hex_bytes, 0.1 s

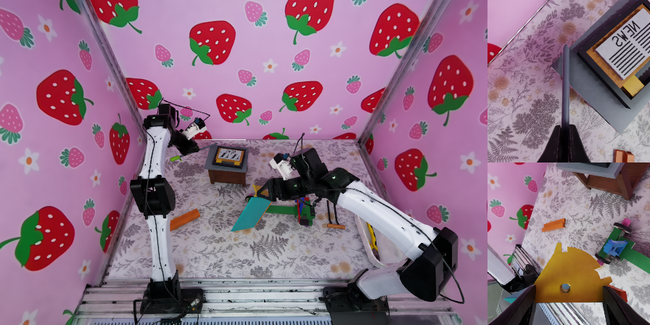R 72 640 396, -72 66 22, 68 62 39, 67. L -207 693 645, 43 85 32, 61 -1 -79, 7. Camera 885, -1 77 64, 100 1 0

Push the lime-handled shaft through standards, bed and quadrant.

80380A7FA8037FB83FB6D7FF8227F67E580381BFFF
